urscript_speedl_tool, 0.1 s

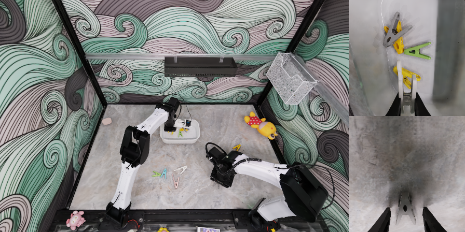R 235 853 285, 0 100 -1, 88 0 -48, 44. L -6 800 591, 13 95 28, -6 29 -96, 18. Camera 872, 1 76 65, 100 -1 0

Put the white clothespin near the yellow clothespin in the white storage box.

speedl(in_tool([-0.006, 0.016, 0.002, -0.03, -0.05, 0.00]), a=5) # right
rq_move(163) # right
speedl(in_tool([-0.012, 0.034, 0.042, -0.12, -0.03, 0.00]), a=5) # left
rq_move(255) # left
